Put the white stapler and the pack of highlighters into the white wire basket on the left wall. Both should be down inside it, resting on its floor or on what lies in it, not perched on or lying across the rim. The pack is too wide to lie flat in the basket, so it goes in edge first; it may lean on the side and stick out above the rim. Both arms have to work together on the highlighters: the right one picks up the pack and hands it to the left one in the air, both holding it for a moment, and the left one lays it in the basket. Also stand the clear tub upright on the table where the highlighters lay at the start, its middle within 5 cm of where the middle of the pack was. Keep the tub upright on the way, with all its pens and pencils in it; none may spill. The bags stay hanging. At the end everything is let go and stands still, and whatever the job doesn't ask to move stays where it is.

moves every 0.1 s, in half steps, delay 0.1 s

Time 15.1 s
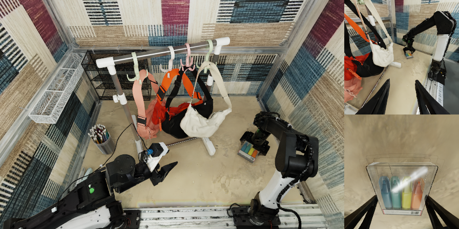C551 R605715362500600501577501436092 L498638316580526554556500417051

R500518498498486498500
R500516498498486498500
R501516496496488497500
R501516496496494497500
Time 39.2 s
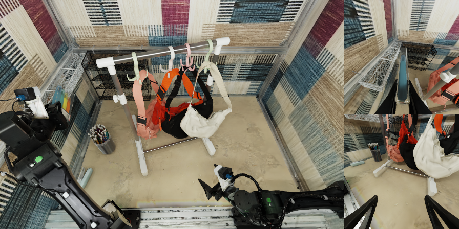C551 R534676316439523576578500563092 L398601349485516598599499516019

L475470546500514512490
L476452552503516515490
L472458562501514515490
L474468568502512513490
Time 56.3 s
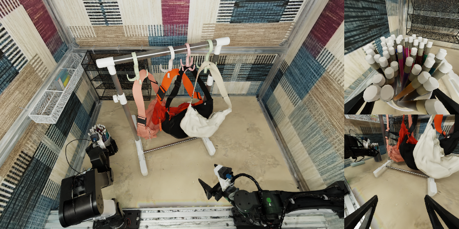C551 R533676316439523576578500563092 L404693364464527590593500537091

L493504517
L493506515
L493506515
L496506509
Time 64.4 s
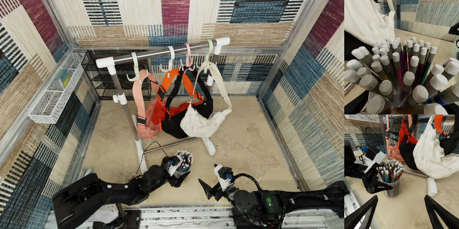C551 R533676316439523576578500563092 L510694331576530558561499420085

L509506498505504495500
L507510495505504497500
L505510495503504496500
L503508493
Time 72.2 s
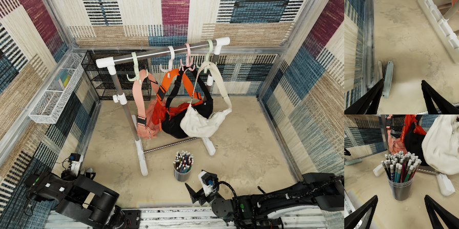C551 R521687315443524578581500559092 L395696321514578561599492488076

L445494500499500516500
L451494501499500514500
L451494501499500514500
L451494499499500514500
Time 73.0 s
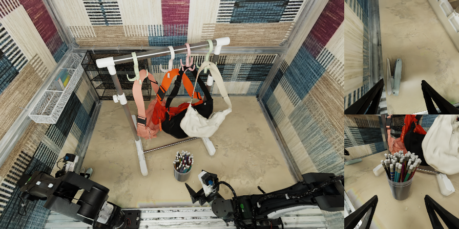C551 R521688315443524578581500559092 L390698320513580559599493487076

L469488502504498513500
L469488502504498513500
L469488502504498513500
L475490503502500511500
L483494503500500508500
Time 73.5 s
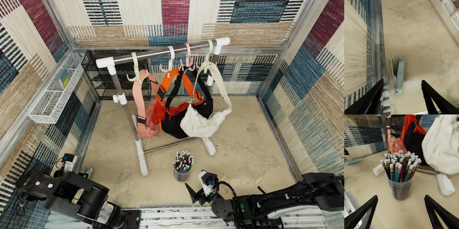C551 R521688315443524578581500559092 L387696321509580560599497488076

L492498500
hold
hold
hold
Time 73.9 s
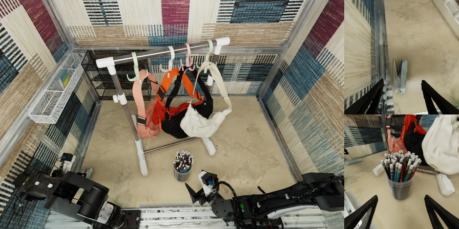C551 R521688315443524578581500559092 L386696321508580560599499488076

R484506517 L498524510488500500494
R468512537 L494546519475500501494
R456514548 L491566527467500504495
R447502545501494506500 L489570524465498503500
R448478527501490515500 L488554512473494505500
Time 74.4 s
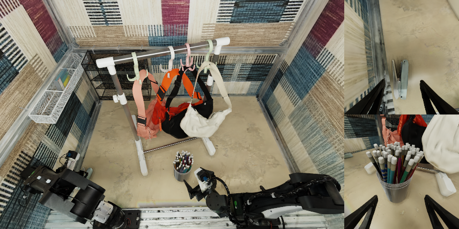C551 R519695322448529580583494556092 L386704324510587548599498484069

R444466524502490519500 L490548508481492504500
R447466522503492517500 L494542509487492504500
R450474527502494513500 L500544510492492500500
R460474517502494511500 L507538505494494497500
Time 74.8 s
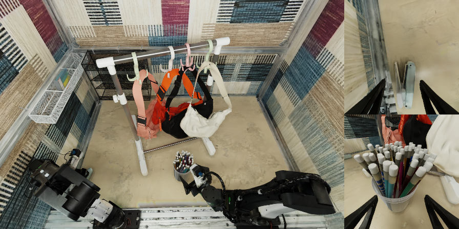C551 R514695326445527579582496558092 L383709326506591542599500486069

R464474515502494511500 L509532506496496497500
R468476516502496511500 L507526505
R470480519502496509500 L511528506
R472482519502498509500 L513530505
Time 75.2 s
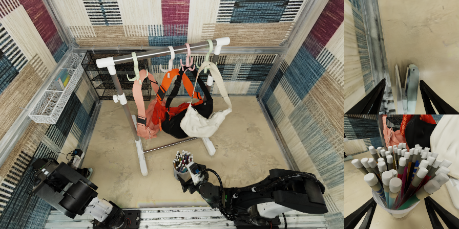C551 R511695327444527578581498559092 L383712328505591541599500487069

R472482519502498509500 L513528505
R471482521502498509500 L513528507
R474480517502498509500 L513524505
R479478512503498507500 L514520501
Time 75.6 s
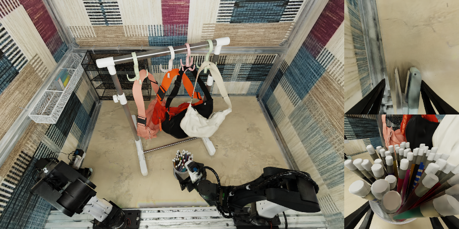C551 R510696330444527578581498559092 L383715329505591541599500487069

R482476507503498507500 L513516498
R482478507503498507500 L513514496
R482478507503498507500 L513514496
R482478507503498507500 L515514497
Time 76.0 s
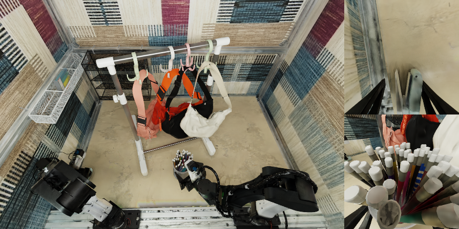C551 R509696330443526578581498559092 L383715329505591541599500487069

R485482503503500507500 L513512496
R492490500 L509506498
hold
hold
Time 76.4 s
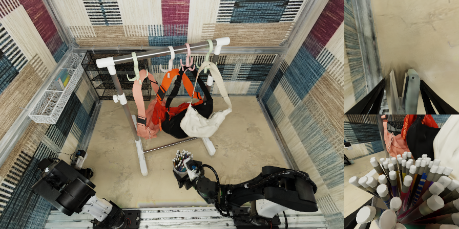C551 R508693331443524578581500559092 L385717328507591540599498488069

hold
R502500500500500500495 L500500500500500500495
R502500500500500500495 L500500500500500500495
R502500500500500500489 L500500500500500500489
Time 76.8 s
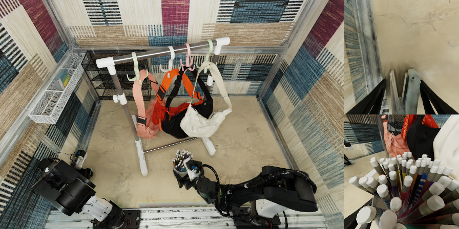C551 R507693331443524578581500559088 L385717328506591540599498488065

R500500500500500500489 L500500500500500500489
R500500500500500500489 L500500500500500500489
R500500500500500500495 L500500500500500500489
R500500500500500500495 L500500500500500500489
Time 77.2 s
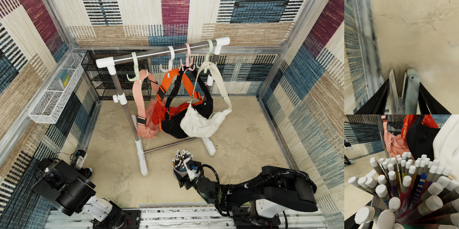C551 R508693331443524578581500559084 L385717329507591540599498488048

R500500500500500500495 L500500500500500500489
R500500500500500500505 L500500500500500500489
L500500500500500500489
L500500500500500500495
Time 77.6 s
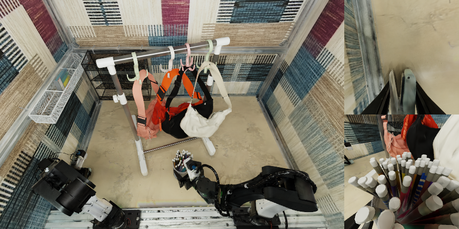C551 R508693331443524578581500559084 L385717329506591540599498488042

L500500500500500500495
R500476500 L502460500500500500495
R500450500 L502422500500500500505
R500426500 L502380500506490503500
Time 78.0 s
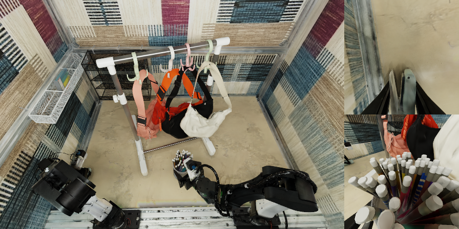C551 R508693331443526578581498559084 L386715328509592539599496488042

R498406502 L501350504515482507500
R509398506500504508500 L509350504523470507500
R525402507501508506500 L522362502526464501500
R555428511501516504500 L526378503529460497500
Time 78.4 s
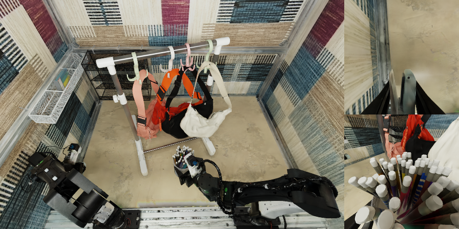C551 R509680331443525578581498559084 L386695328498589546600503499042

R575448514502522502500 L522382504531458498500
R570466518501524504500 L513402509529466499500
R575476521499526504500 L508398512530470502500
R582484520499526504500 L508394514530470502500
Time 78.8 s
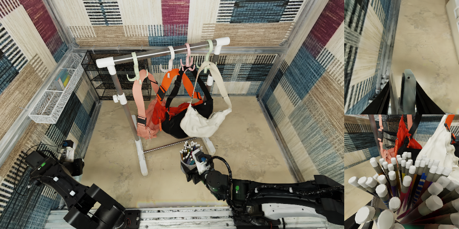C551 R518674332449525582585498553084 L390683327489584553598501518042

R584488518499526504500 L505390515532472504500
R586486517501528506500 L505378517533476508500
R582486516501526506500 L502374519533480508500
R582488516501526504500 L502372521533484508500
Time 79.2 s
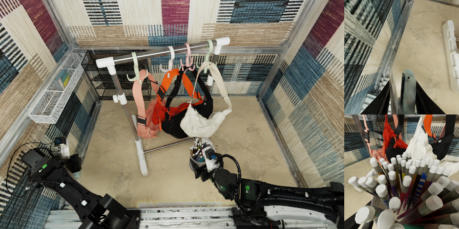C551 R529673334457525587589498545084 L390670328480578559595500532042

R564490515501522504500 L501398516527490507500
R563490512501522504500 L501398516527494509500
R567492513501522504500 L500394518527498509500
R579490513503526505500 L498376522530500512500
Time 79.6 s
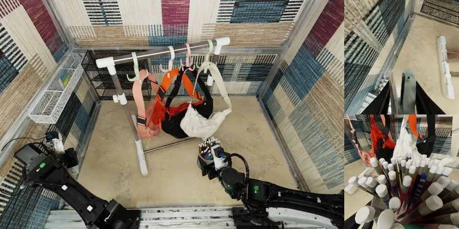C551 R538672336464526590593497537084 L390659329476573564593497538042

R565488513503522507500 L498394522526502513500
R563490512503522505500 L498398522524506511500
R566494515501524504500 L498398522524508511500
R576494517501526504500 L493380525528508512500
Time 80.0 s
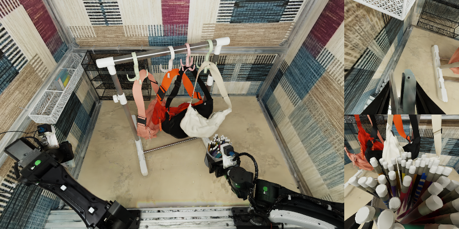C551 R547670338473525593596498529084 L390648332475567570593496537042

R561494512501522504500 L497396518526506513500
R559494511503520505500 L499394516526508513500
R560494514503522505500 L499392516524508513500
R570498518503526505500 L494378521528510516500
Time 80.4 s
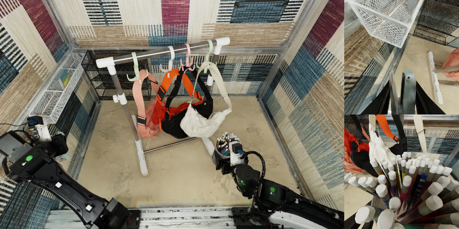C551 R557670340483524595598499518084 L388636334475560576594495535042

R553496512503520505500 L497398516524508515500
R546498513501516504500 L501398515524508515500
R548498515502518502500 L503394515524508513500
R559496520503522505500 L499376518528510516500
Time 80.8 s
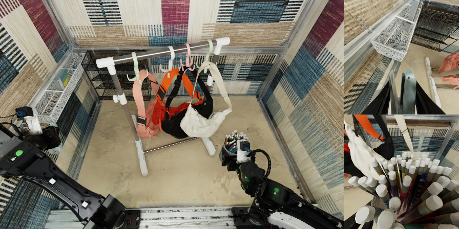C551 R566670343495525597600499506084 L387625337475553581595495532042

R542494514505516505500 L502398513526508515500
R538496515505514505500 L504400513524508515500
R537496517506514503500 L503396515524510513500
R548494524507520505500 L498374520528512516500
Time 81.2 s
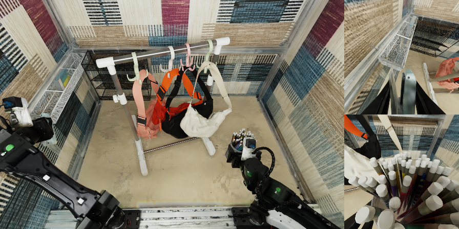C551 R575672346506527596600498495084 L385613339476546585595495530042

R535488519509516506500 L501398515524510515500
R530484522511514506500 L497416526520518514500
R533484527513516509500 L486428540516526513500
R541484530513520509500 L475426554515532515500
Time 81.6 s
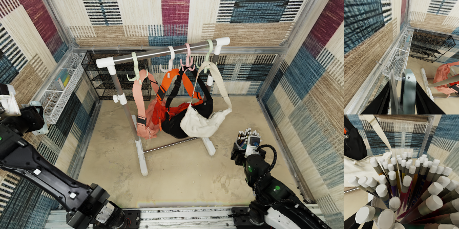C551 R582674348516528595599496484084 L382602344480539590597495524042

R546484533513524507500 L477442567513532517500
R544480535515524507500 L490456573511532518500
R542478535517522507500 L503460570510530520500
R546476533519524506500 L511462571510522522500
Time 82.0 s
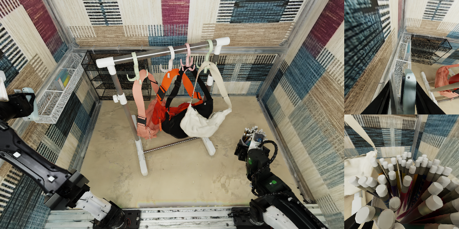C551 R591677353530531590595494470084 L374598356491537593599497511042

R550474536521526506500 L514470574510514524500
R546472533521524506500 L516476566508508522500
R554478537522528504500 L503488558504502523500
R561482540524532505500 L486502550501496525500
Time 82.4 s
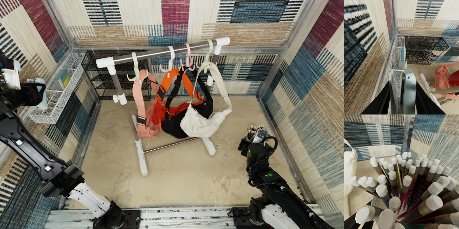C551 R599680357542532585590493458084 L378601369498538592600500502042

R558494538526530505500 L477522532493494523500
R549506532526526503500 L476538518488494520500
R531512520528518503500 L483528503488496522500
R518510512530512504500 L488520498488496522500
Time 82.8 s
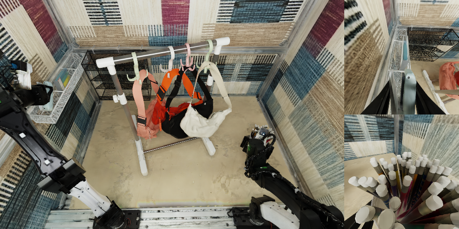C551 R606689362552534579585491448084 L374613373496549587600501505042

R511492508532510504500 L497500493492498521500
R510480510532508504500 L499500494492500519500
R509486506526508505500 L497502495491500515500
R507492503522506504500 L494502499491500515500
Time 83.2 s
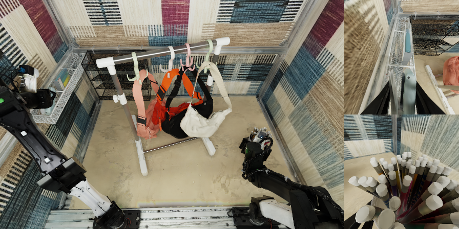C551 R606693363553529580584494447084 L374617372493557582600504506042

R508492500518506503500 L494494501497500514500
R507494497514506503500 L496494497498500512500
R507498495512504502500 L496490497498502512500
R507500495510504502500 L498490498498502512500
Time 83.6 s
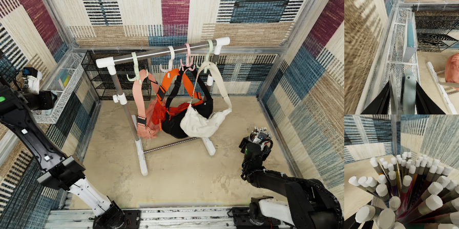C551 R606693364553526581584497446084 L374621372492562578600505506042

R507502493508504502500 L498492502498502512500
R505506493506504501500 L500498500496502511500
R505506493504504501500 L498492500500502512500
R505504493 L498490500500502510500
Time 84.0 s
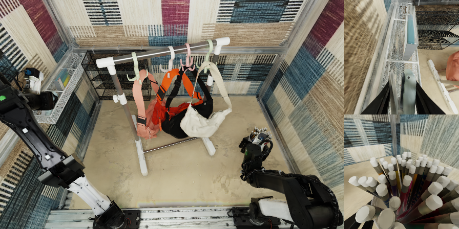C551 R607693364553524581584499445084 L374622372491564576600507506042

R506504491 L498490502500502508500
R506504489 L498490500502502509500
R506504491 L500490502503502507500
R506504491 L500490502503502507500
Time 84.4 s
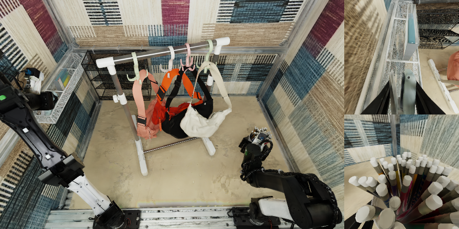C551 R607693364553524581584499445084 L373622372491564576600508506042

R506504491 L500488500503502507500
R505504493 L500490500503502505500
R505504493 L500490502
R503504494 L500490502
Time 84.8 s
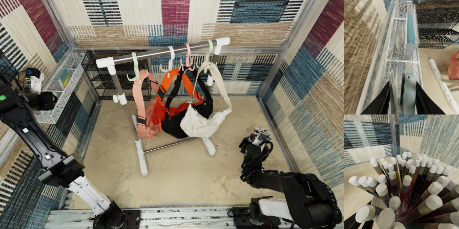C551 R607693364553523581584500445084 L373622372490564576599509505042

R503504494 L500490502
R503504496 L500490502
R503504496 L500490502
R501504496 L500490502
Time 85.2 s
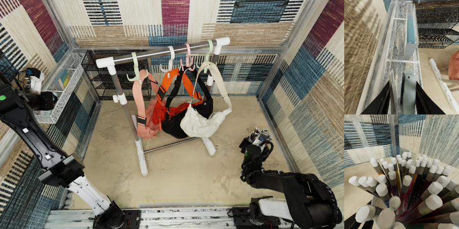C551 R607693363554523581583500444084 L373622372490564576599510505042

R500504498 L500494502
R500504498
R500504500
R500504500
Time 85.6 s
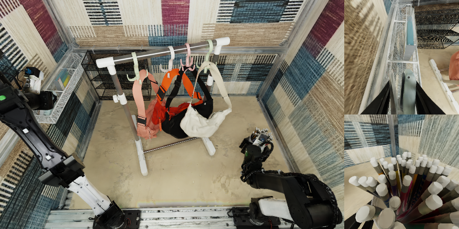C551 R607693363555523581583500444084 L373620372489563577599511505042

R500504500
hold
hold
hold
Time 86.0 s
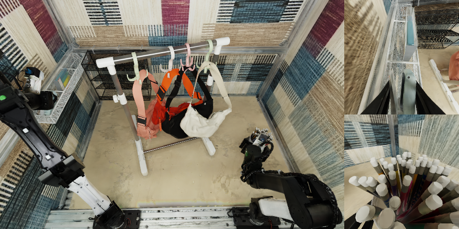C551 R607693363555523581583500444084 L373621372490563577599510504042

hold
hold
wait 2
R498504500498500500514 L502498498500500502516
R500504500498500500508 L502498498500500502516
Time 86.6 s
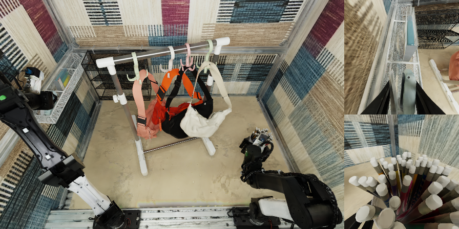C551 R607694363555523580583500444085 L373621372490563577599510504047

R498502500498500500506 L502498498500500502511
R497494504 L501506494
R497492506506498503500 L501508494
R497492506506498503500 L501506494
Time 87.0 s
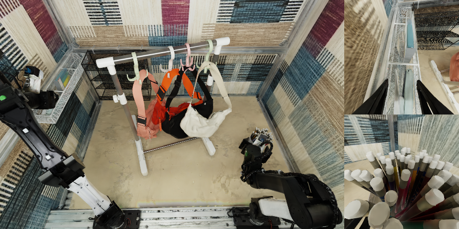C551 R608695362555525580582498444091 L373620373490562578599511504057

R493486495 L504490489504500499500
R491482486 L508472481515500499500
R486480479 L512454472523502498500
R483486472 L517436465531504498500
R479498470 L515428452533506496500
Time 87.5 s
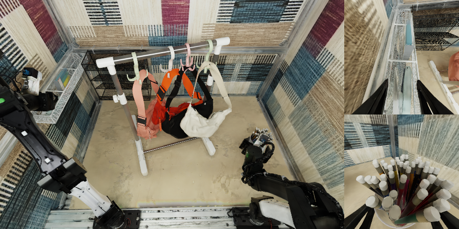C551 R606691361554522581583500444091 L375617368490557581599510505057

R480504466 L509434441534504494500
R481502464 L504444436528504491500
R481500464 L508458440525506488500
R484498466496504501500 L509464453520508490500
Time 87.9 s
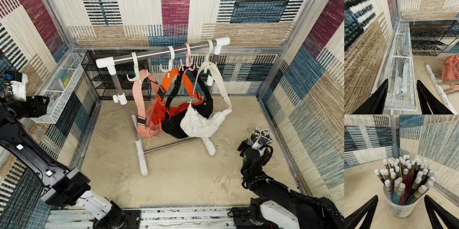C551 R602689356553522582584501446091 L375608357490545589599507508057

R493506474494506499500 L510482471512508490500
R496498477496506499500 L509486477510508492500
R496490481 L510490478508506491500
R493480484 L507488473507504493500
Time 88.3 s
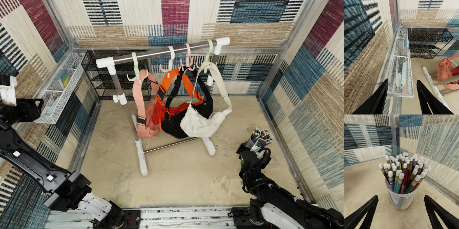C551 R600689352554524581584498445091 L376605353493541591600502506057

R494474489 L509488473507504493500
R495474495 L511490476505504495500
R495474495 L510492480505504495500
R493474497 L508494479505504495500
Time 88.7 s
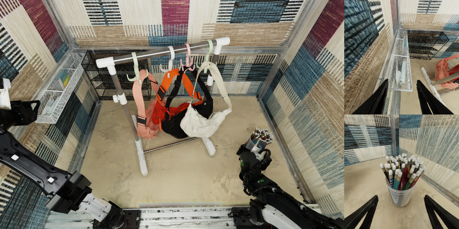C551 R600687350554524580583498444091 L376604349494538592600500506057

R491474496 L508492479505504495500
R493474497 L508492481505504495500
R496478499503502505500 L508496489
R498482502505502505500 L507496493
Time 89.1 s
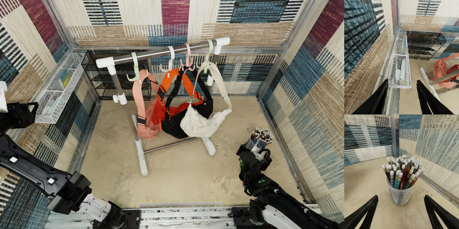C551 R599686349554524580583497444091 L376603347495537593600498506057

R497482504506502503500 L507496495
R497482504506502503500 L505496497
R497482504506502503500 L503498496
R495484503506500503500 L503498496
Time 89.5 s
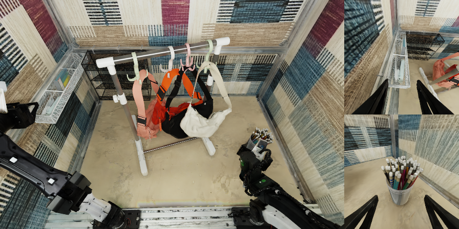C551 R599684349555524580583498444091 L377603346497536593600498505057

R495490503 L501498496
R498496502
hold
hold
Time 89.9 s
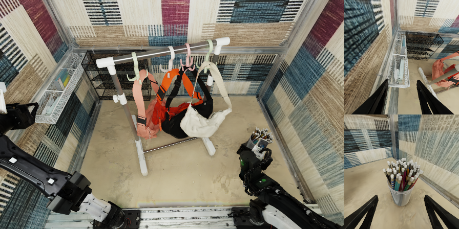C551 R599684350555523580583499444091 L377603346497536593600497504057

hold
hold
hold
hold
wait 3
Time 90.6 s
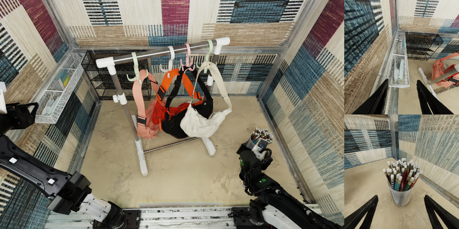C551 R599683350555523580583500444091 L377603346497536593600497504057

hold
hold
hold
hold
